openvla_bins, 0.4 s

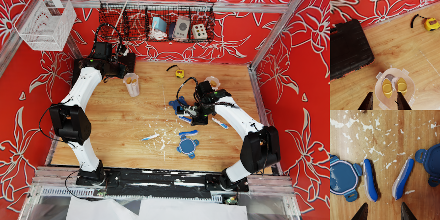R 138 50 886, -32 41 85, 4 -89 45, 44. L -210 -205 912, 29 -15 95, 90 39 -21, 29. Camera 908, 1 -48 -88

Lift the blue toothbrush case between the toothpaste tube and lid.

121 150 136 124 127 101 119 128 124 122 128 128 128 80
